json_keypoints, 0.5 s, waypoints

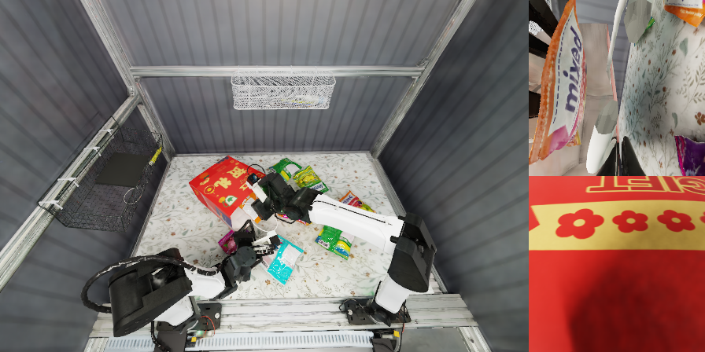R 326 74 176, 49 47 -74, 70 -71 1, 50. L 270 114 124, 99 -9 -14, -15 -12 -98, 2. Camera -51 62 797, 63 -1 -78, -3 -100 0
{"right": {"points": [267.9, 17.5, 264.0, 301.8, 98.6, 175.1, 351.1, 48.8, 176.1]}, "left": {"points": [152.1, 124.9, 140.9, 268.7, 112.8, 112.8, 272.1, 115.5, 134.7]}}

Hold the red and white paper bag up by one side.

{"right": {"points": [280.9, 22.8, 250.9, 314.8, 101.7, 161.0, 361.0, 55.9, 161.8]}, "left": {"points": [152.0, 124.6, 140.9, 268.8, 112.8, 114.0, 271.9, 115.3, 133.6]}}
